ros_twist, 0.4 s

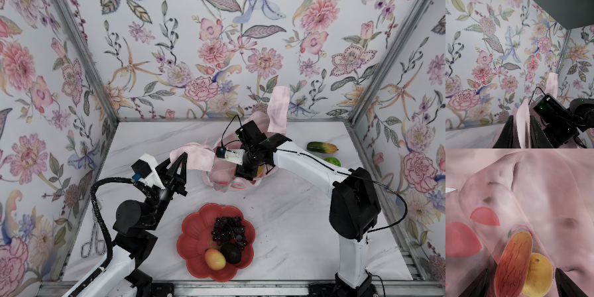R 393 -8 127, 38 27 -88, 92 -23 32, 70. L 265 168 349, 82 -42 38, -53 -81 25, 17. Camera -135 59 868, 64 0 -77, 0 -100 0

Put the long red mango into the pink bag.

right_twist: {linear: {x: -0.038, y: -0.015, z: 0.129}, angular: {x: -0.22, y: -0.17, z: 0.24}}
right_gripper: {position: 0.070}
left_twist: {linear: {x: 0.000, y: 0.000, z: 0.000}, angular: {x: 0.00, y: 0.00, z: 0.00}}
left_gripper: {position: 0.000}
